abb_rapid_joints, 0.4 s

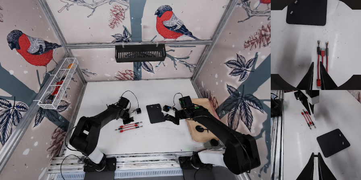R joints 14 76 50 -39 -37 -52, 253 -135 143, 16 68 -71, 97 -25 -2, 12. L joints -25 94 56 -32 23 49, 282 100 71, 10 -47 -88, -98 -21 -1, 16. Camera -101 73 891, 64 0 -77, -2 -100 -1
T_ROB_R: MoveAbsJ [14.0,76.0,49.6,-39.5,-37.2,-52.4], vmax, fine, tool0;
T_ROB_R: g_MoveTo 11.8;
T_ROB_L: MoveAbsJ [-25.3,94.0,55.6,-32.5,22.5,48.5], vmax, fine, tool0;
T_ROB_L: g_MoveTo 15.7;

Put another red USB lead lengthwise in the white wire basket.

T_ROB_R: g_MoveTo 0.0;
T_ROB_L: MoveAbsJ [-26.5,95.4,54.6,-30.4,23.3,48.0], vmax, fine, tool0;
T_ROB_L: g_MoveTo 15.5;
